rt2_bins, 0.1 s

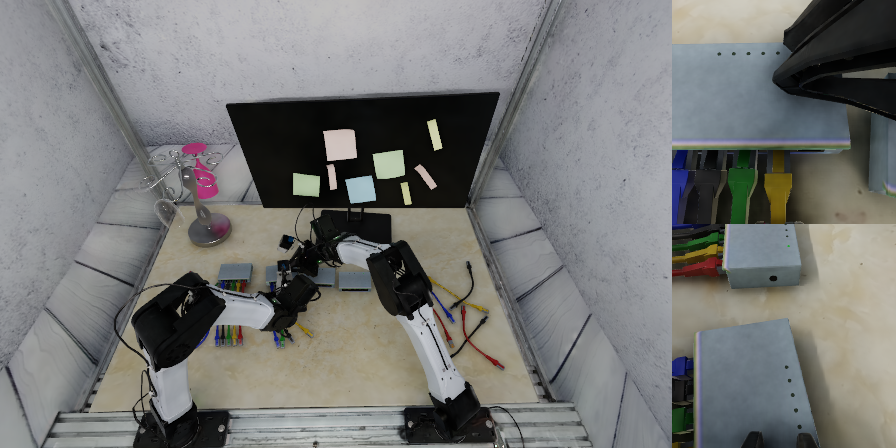R 433 91 38, 6 80 -60, 100 -7 1, 14. L 350 95 20, 73 11 -67, 13 -99 -1, 6. Camera -146 -47 877, 67 -1 -74, -1 -100 -1

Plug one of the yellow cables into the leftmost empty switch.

0 128 128 128 128 128 128 214 128 128 128 128 128 128 255
